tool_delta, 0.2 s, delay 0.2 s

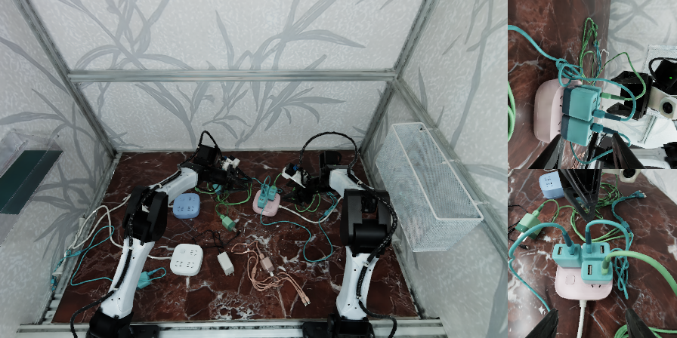R 125 803 563, -76 62 21, 29 3 96, 64. L -26 808 602, 93 35 -4, 35 -93 3, 46. Camera 902, 0 77 64, 100 0 0

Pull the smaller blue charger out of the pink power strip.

R502507543499500500501 L509491550500496504501
